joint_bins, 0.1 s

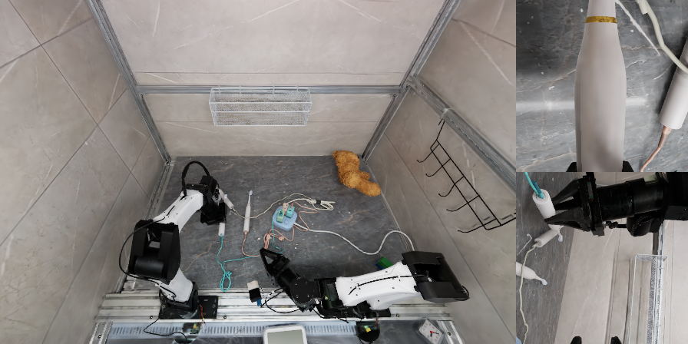R joints 92 75 28 35 52 -83, 119 41 198, 77 63 -13, 7 11 99, 17. L joints -9 93 64 -55 15 -16, 296 211 81, 5 -28 -96, 10 -95 28, 24. Camera -121 67 886, 65 -1 -76, -1 -100 1

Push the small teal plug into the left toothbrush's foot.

128 128 128 128 128 128 43 127 132 125 135 114 118 0
